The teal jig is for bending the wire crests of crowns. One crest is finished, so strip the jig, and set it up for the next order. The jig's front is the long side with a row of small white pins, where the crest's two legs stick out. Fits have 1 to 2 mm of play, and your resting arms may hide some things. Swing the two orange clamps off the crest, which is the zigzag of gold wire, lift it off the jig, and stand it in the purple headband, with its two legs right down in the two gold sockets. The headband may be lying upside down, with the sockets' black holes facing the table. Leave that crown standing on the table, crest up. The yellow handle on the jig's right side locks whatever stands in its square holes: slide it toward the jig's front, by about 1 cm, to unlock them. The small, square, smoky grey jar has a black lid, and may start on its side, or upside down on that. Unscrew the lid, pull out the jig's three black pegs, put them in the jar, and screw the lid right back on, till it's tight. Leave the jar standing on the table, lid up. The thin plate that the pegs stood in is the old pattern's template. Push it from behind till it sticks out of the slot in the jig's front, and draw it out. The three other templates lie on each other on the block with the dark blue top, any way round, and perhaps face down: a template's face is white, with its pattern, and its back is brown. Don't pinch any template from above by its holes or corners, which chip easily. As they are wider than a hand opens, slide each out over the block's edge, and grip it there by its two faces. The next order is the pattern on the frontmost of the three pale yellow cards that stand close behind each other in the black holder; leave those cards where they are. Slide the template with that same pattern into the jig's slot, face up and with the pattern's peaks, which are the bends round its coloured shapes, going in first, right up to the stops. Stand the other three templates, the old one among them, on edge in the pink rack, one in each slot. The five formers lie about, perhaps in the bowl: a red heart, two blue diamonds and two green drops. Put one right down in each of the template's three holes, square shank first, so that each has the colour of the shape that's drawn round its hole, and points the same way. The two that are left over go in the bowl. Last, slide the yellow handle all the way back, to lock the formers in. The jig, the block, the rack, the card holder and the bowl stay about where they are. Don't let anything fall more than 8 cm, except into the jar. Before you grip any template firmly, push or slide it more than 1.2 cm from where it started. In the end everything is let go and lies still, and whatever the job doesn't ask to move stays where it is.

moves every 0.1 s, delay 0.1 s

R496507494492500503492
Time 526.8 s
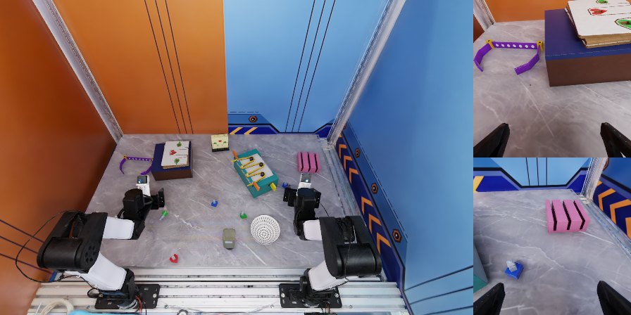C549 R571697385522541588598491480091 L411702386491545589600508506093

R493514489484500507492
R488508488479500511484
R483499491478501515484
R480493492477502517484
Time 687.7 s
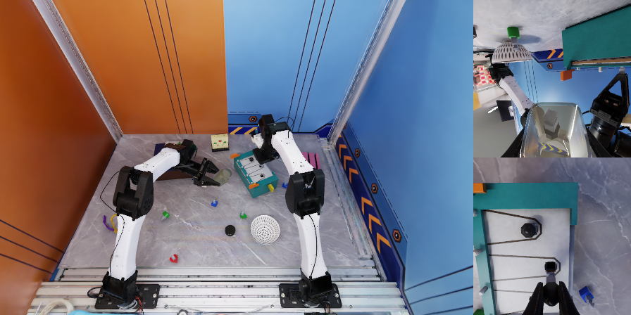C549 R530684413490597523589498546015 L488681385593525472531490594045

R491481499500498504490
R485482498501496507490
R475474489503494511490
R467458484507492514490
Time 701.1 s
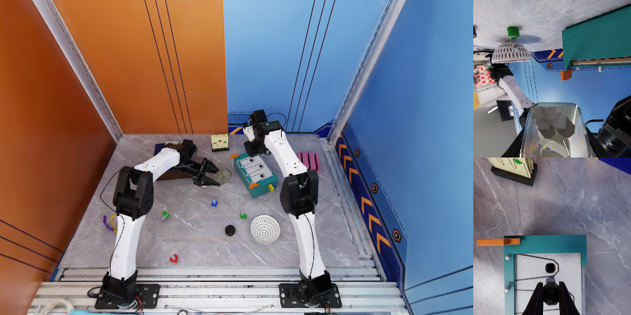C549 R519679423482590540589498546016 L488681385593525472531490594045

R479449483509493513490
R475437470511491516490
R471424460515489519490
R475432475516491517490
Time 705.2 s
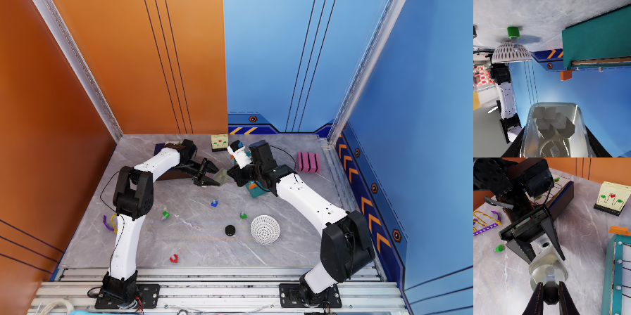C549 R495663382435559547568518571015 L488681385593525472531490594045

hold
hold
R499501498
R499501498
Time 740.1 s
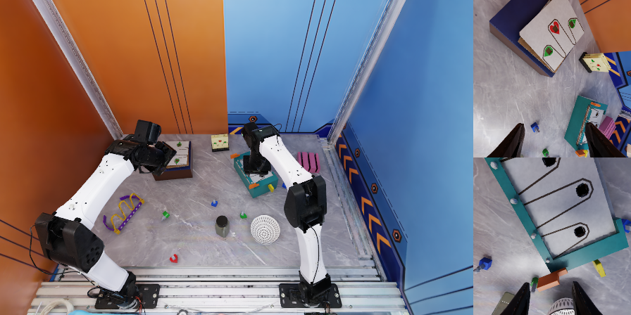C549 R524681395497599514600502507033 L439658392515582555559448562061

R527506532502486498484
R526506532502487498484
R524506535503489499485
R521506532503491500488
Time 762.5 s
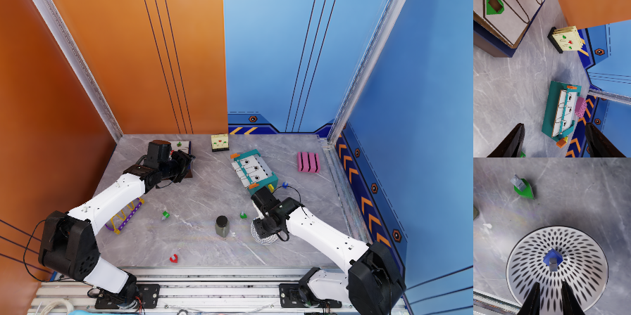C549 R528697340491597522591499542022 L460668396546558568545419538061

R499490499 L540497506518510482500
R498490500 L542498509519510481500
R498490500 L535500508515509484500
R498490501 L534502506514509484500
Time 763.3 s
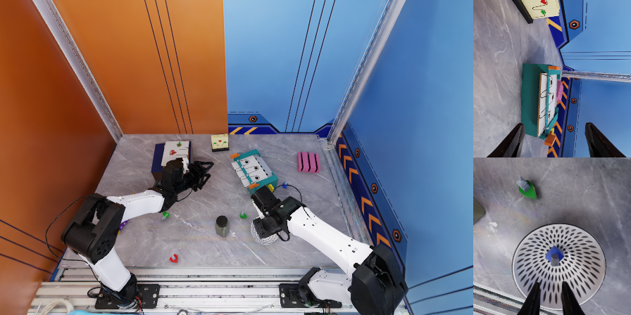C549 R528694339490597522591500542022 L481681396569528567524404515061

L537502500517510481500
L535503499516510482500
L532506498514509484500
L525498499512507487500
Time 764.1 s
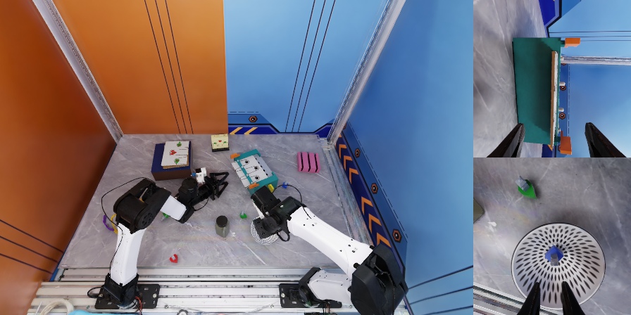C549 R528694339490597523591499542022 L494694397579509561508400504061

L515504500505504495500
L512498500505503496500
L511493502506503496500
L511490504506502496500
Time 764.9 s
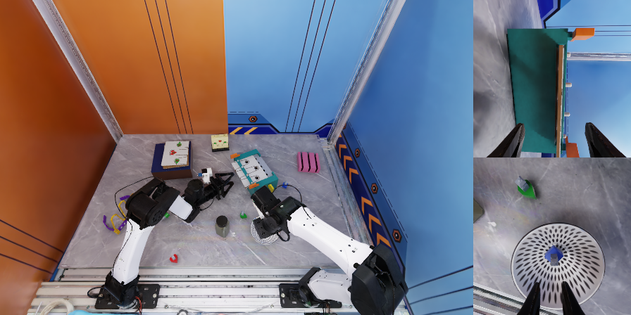C549 R528694339491597523591499542022 L500695398581504559505400501061

L508496503504501498500
L505498502503501498500
L504499501503501498500
L504499501503501498500
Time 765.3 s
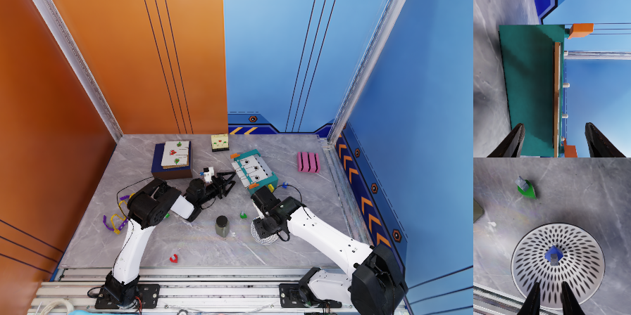C549 R528694339491597523591499542022 L501695399581504558504400501061

L503498501503501498500
L503497501503501498500
L502495500
L502495500
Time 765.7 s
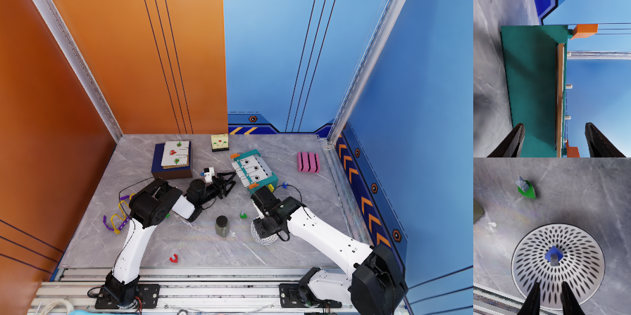C549 R528694339490597523591499542022 L501695399581502558503400499061

L501497499
hold
hold
hold
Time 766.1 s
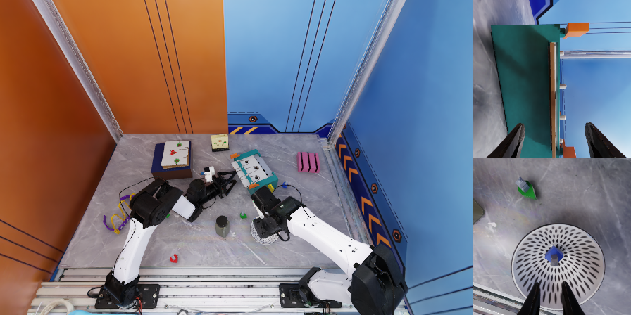C549 R528694339490597523591499542022 L502694399581500558502400497061

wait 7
L505502504
L509503507499500501500
L511503509
L509503507
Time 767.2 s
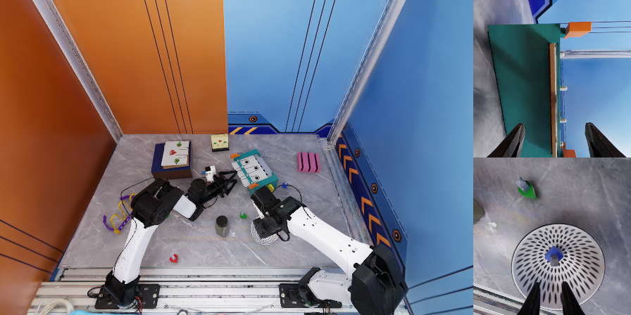C549 R528694339490597523591499542022 L504694400582499558502400497061

L506504506498499502500
L505505506498499502500
L505504506
L506503507
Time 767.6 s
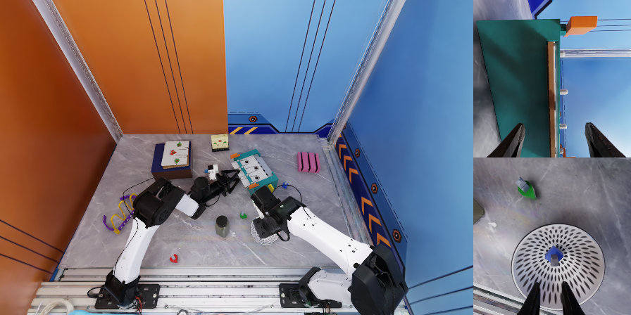C549 R528694339490597523591499542022 L506694402582500557502400497061

L507502507
L506502506
L504503504
L501504503
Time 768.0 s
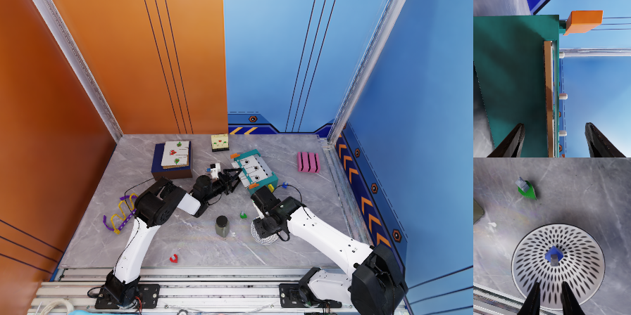C549 R528694339490597523591499542022 L508694402583500556502400497061

L499505503
L499504504
L499503504
L499502503
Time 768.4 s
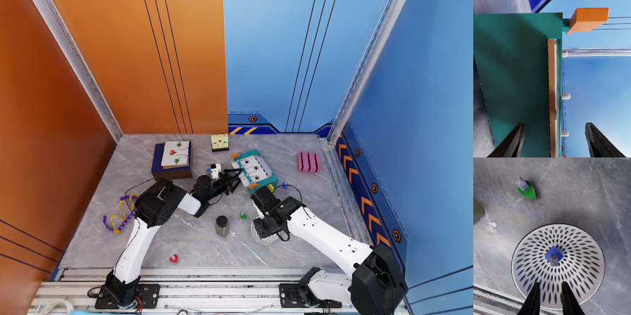C549 R528694339490597523591499542022 L508694403582501557503400498061

L499501502
hold
hold
L500499500501500500492
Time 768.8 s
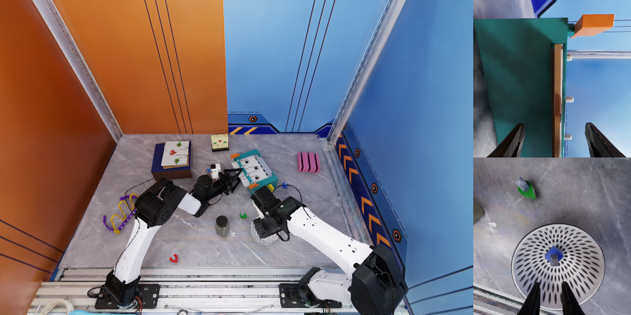C549 R528694339490597523591499542022 L508695403582502558503400499061

L500498500501500499492
L500498500501500499484
L500498500501500499484
L500498500501500500484
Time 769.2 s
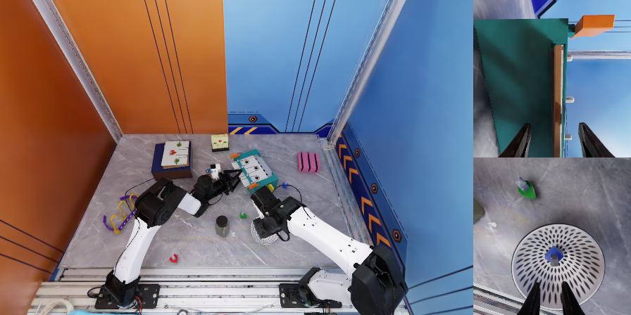C549 R528694339490597523591499542022 L508695403582502558503400499038

L500498500501500499484
L500498500501500499484
L500498500501500499484
L500498500501500500486
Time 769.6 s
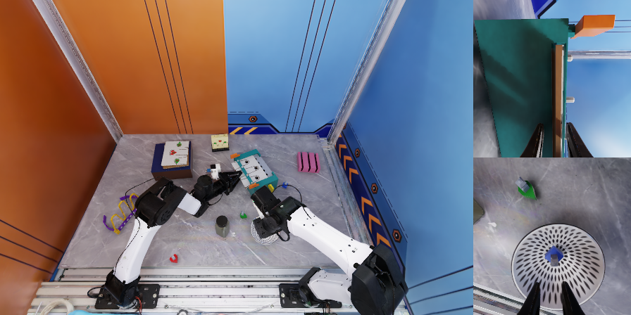C549 R528694339490597523591499542022 L508695403582502558503400499017

L500498500501500500488
L500498500500500500491
L500501500500500500495
L500502500499500501495
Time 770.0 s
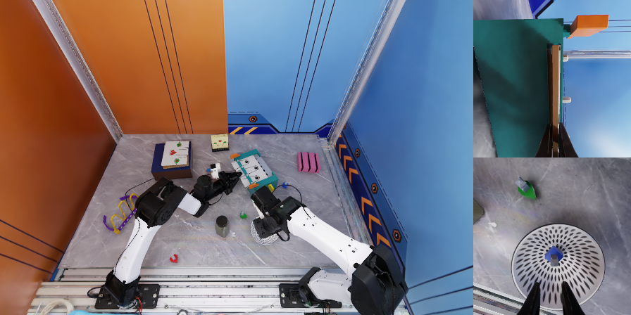C549 R528694339490597523591499542022 L508694403582501558502400498005

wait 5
R503495502506495500534 L497501500
R505489505513489501534 L495500500500500500496
R509483504519485502518 L493500499
R510478504523483503500 L493500498
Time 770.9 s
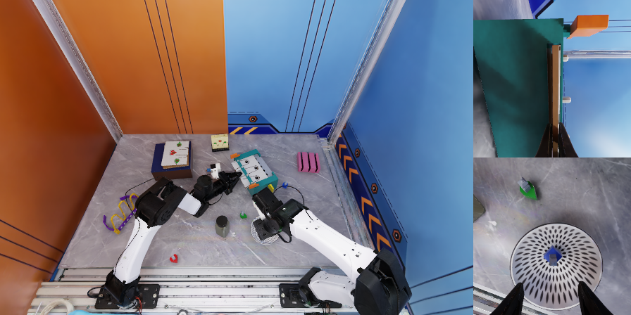C549 R529692339486594532586496550055 L508694403582501558502400498005

R509478504524482503500 L493499495
R509478504523482503500 L491498494501501500496
R508479503523482503500 L486499491
R505478502523481504500 L482499489500502501496
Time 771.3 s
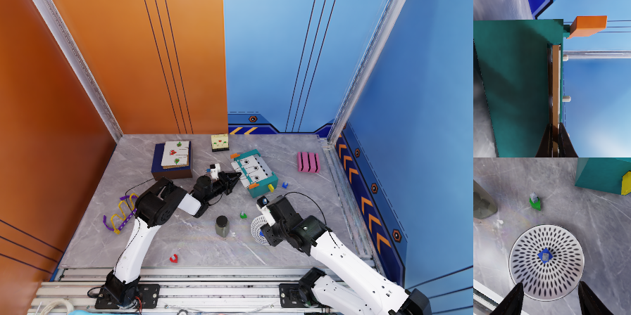C549 R533686338477585548579487560055 L507694403582500558501400497005

R501478500522479505500 L477499487500502503496
R498477498522478506500 L476499485499503504496
R497476498523478506500 L472501484498503505496
R497475497524477507500 L470502482498502506496
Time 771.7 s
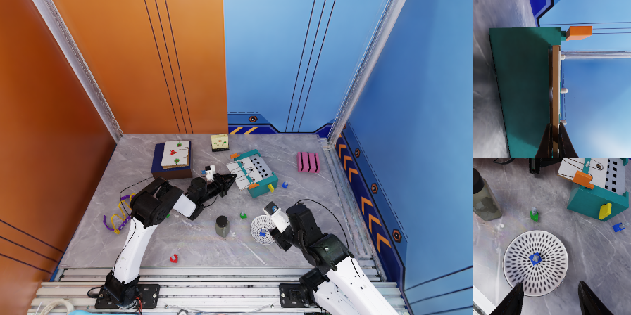C549 R537680337463569562569475568055 L499694399582502558503400499005

R498474497525478507500 L469496481499503506496
R498471497526477507500 L470491480501503505496
R495471496525477506500 L469495480500503504496
R492472495525477505500 L467499478499503504496
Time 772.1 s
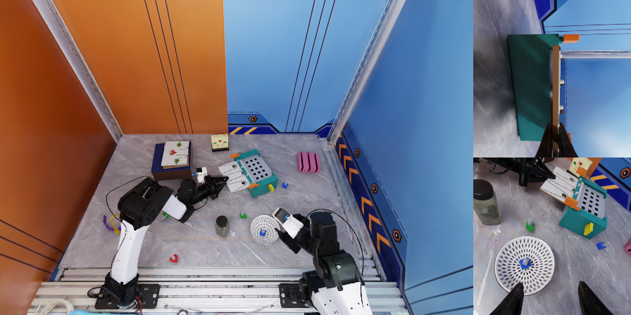C549 R542674338454553571563464568055 L490693395582507557508400501005

R490474493524476504500 L466507477495503504496
R490475491524477504500 L466512476490503504496
R492476491524479503500 L479494477490505502496
R492479489524479502500 L492472479493507500496
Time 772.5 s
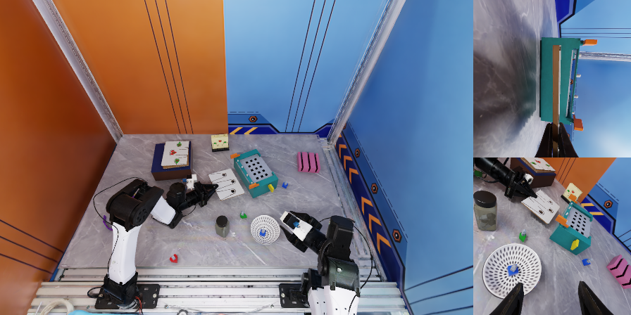C549 R544669338447540575557452567055 L480702389581520556514402514005

R502480496519486504500 L503458478495509499496
R512481504514493506500 L507459476494510499496
R509484505509495507500 L505477478493508500496
R500484503509494505500 L505484477489508501496
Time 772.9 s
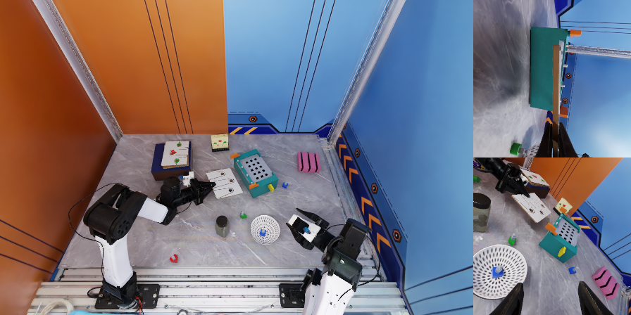C549 R550668340445530578557446562055 L480689385584521550515402516005

R493484502508494503500 L507483475487509501496
R491487502507495502500 L510473470485512501496
R490491503505496503500 L512463469485513500496
R488496502503496504500 L515458470484514499496
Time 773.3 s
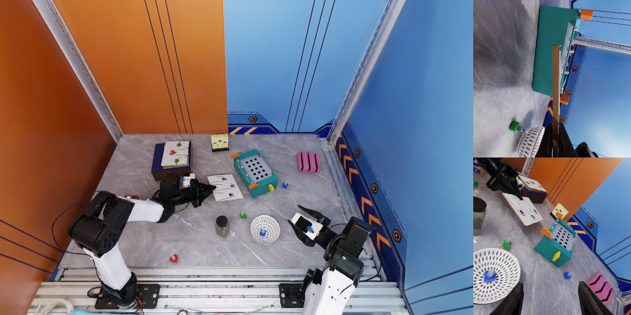C549 R548665340441525577554442561055 L482685379586530541520406528005

R488499503501496503500 L517459468482515500496
R492499502501498502500 L513471472484513500496
R498498502 L514471471483513500496
R501498502 L516469470482514500496
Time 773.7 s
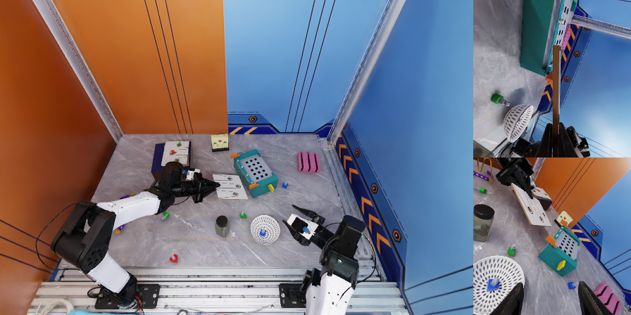C549 R545665341437524574552442563055 L487675374589536527525411537005

R501498501 L515469474485512499496
L519464473485514498496
L520465471482515498496
L526466470479518499496
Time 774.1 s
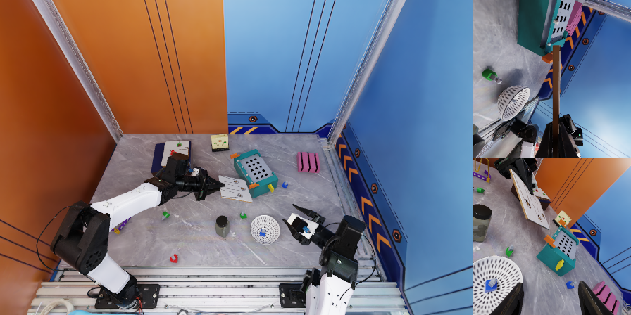C549 R545665341438523575553442562055 L493667369591540512531416545005

L530473470477519499496
L531489471473519501496
L531498471471519503496
L533501475472519503496
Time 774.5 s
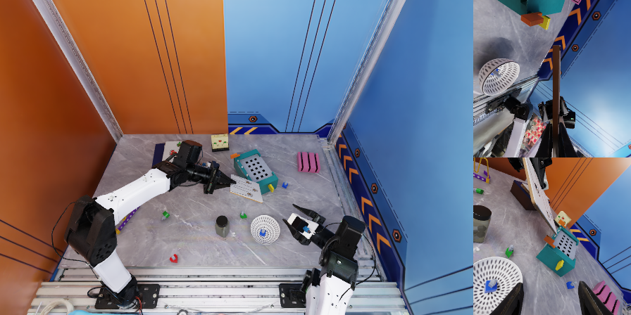C549 R545665341438523575553442562055 L505659364591541490540424552005

L534500479474518502496
L522499481480514500496
L517502484483511500496
L514502487485510499496
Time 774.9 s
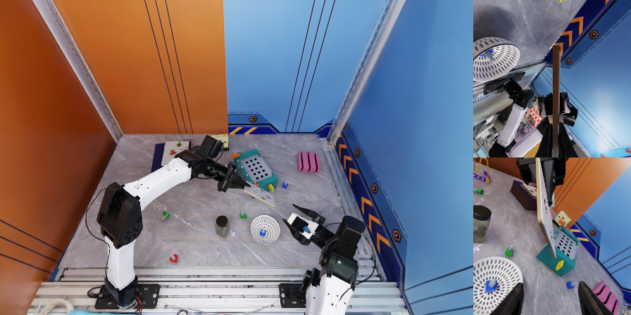C549 R545665341438523575553442562055 L515662362587541472550435557005

L518501492487509498496
L517502492488509498496
L511500489489507498496
L507498490490506498496
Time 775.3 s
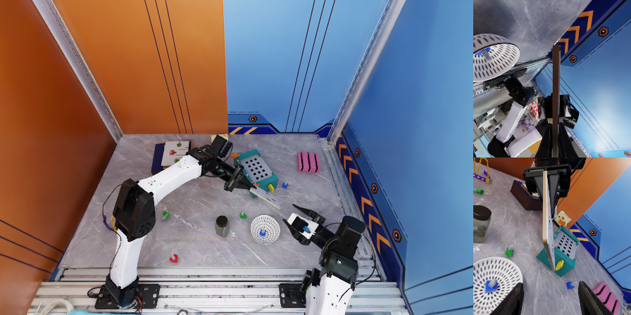C549 R545665341438523575553442562055 L521665363585540465553438558005

L505497490491505498496
L506496492491505498496
L507498492491505498496
L507499492491505498496
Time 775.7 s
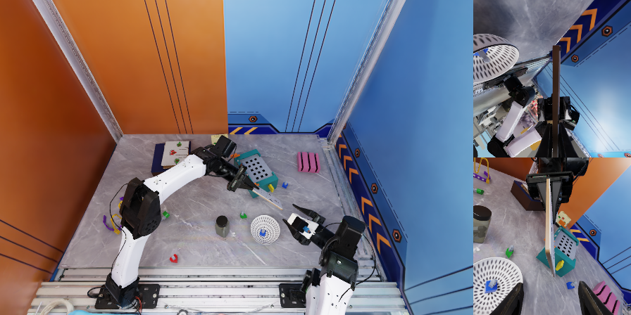C549 R545665341437523575553442562055 L523666363584540463555440558005

L506500492491505498496
L504498491491505498496
L501496491491504497496
L500494490492504497496
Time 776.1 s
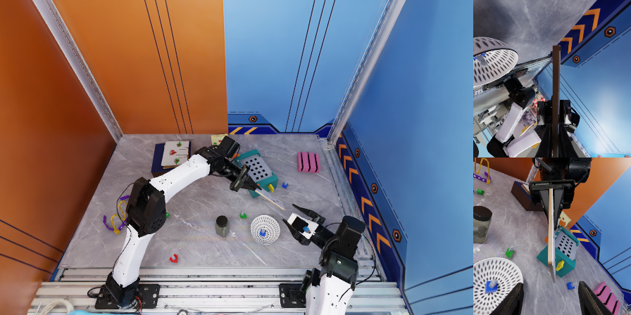C549 R545665341437523575553442562055 L525668364583540461556441558005

L499493490492504497496
L499493490492504497496
L499493490492503497496
L499494492493503498496
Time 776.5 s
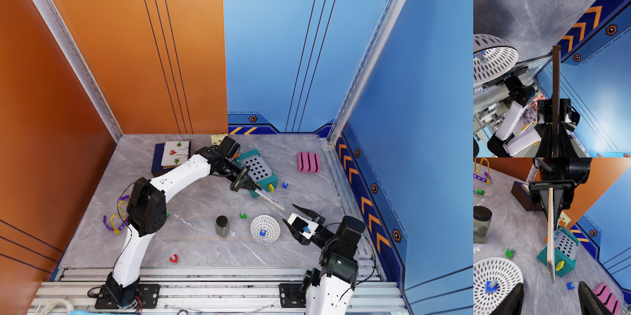C549 R545665341437523575553442562055 L525667363583538459556441559005

L499496494495502498496
L499497496496501499496
L500499498
hold
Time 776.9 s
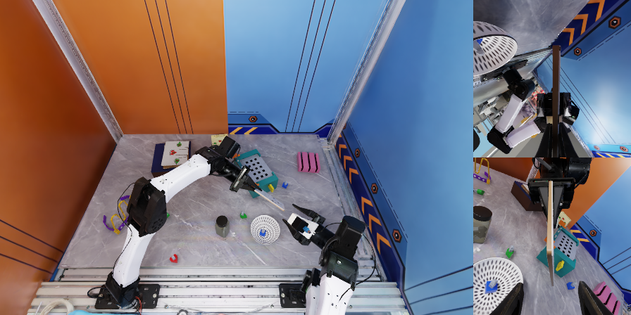C549 R545665341437523575553442562055 L525666361583535456556442560005

hold
hold
hold
hold
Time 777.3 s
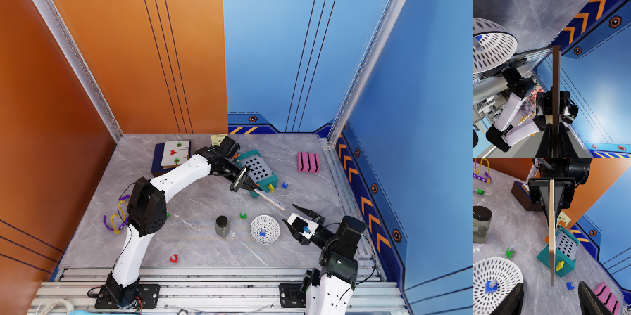C549 R545665341437523575553442562055 L525666361583534456556443561005

hold
hold
hold
hold
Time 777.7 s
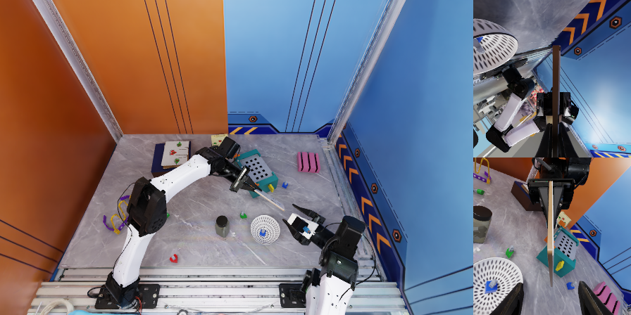C549 R545665341437523575553442562055 L525666361583534456556443561005

hold
R501499507500503500500
R503498513500506500500
R501499515500506500500
R501498516500506499500
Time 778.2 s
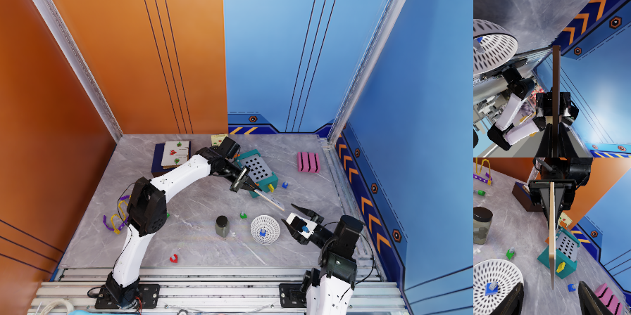C549 R543665342437523574553443563055 L525666361583534456556443561005

R499499514500505500500
R498500513500504500500
R501501512499505500500
R503500511499505500500
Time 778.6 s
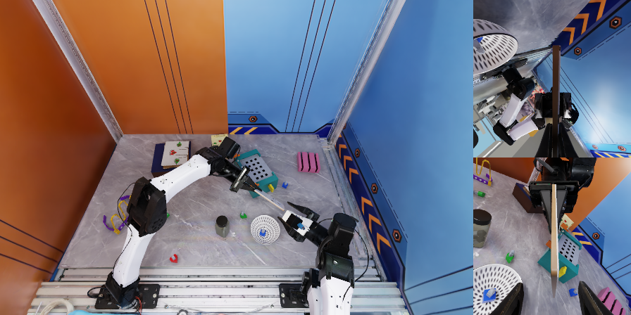C549 R541666344436523573552443564055 L525666361583534456556443561005

R504499511500505500500
R502500511500504500500
R500501511500504500500
R499501511499503500500
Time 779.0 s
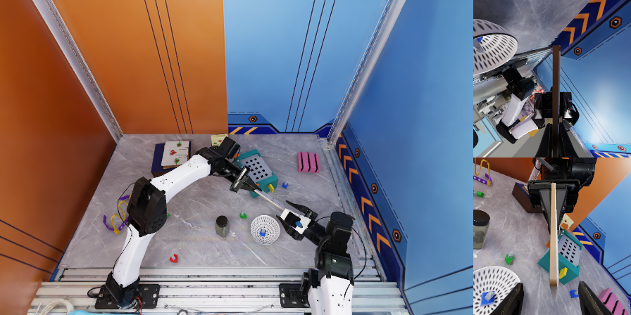C549 R539666345435523573552444564055 L525666361583534456556443561005

R500501510499503500500
R502500510500504500500
R504499508501505499500
R505498507501504499500
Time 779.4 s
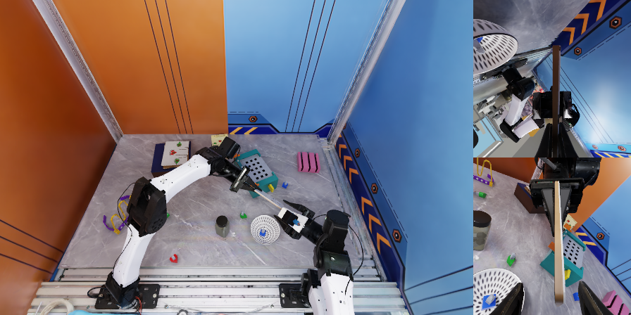C549 R538667346435524572552445565055 L525666361583534456556443561005

R505497506501504499500
R505497506501504500500
R504497506501504500500
R504497505501503500500
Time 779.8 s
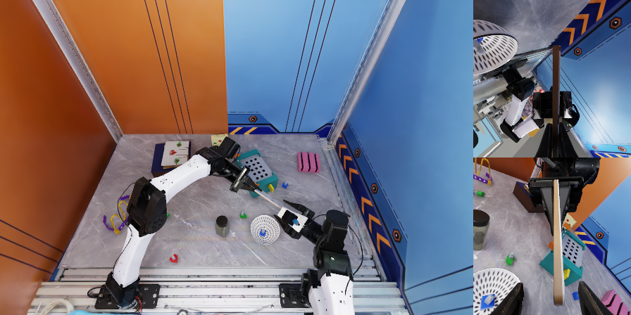C549 R539667347437524574553444564055 L525666361583535456556443561005

R503498504
R501499502
hold
hold
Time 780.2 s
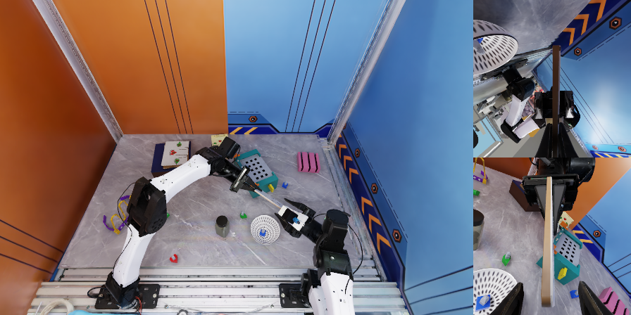C549 R539667348438524574554444563055 L525666361583535456556443561005

R500499500500500500492
R500499500500500500492
R500499500500500500484
R500499500500500500484
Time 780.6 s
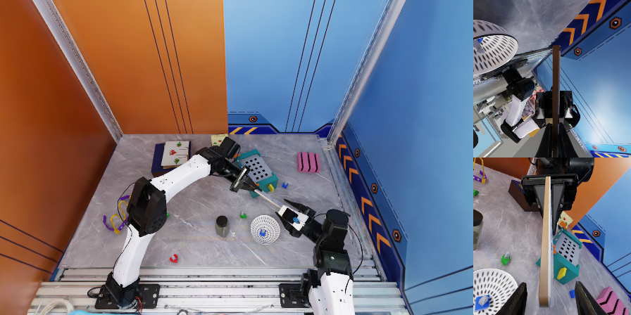C549 R539667348438524575554444563043 L525666361583535456556443561005

R500499500500500500484
R500499500500500500484
R500499500500500500484
R500499500500500500485
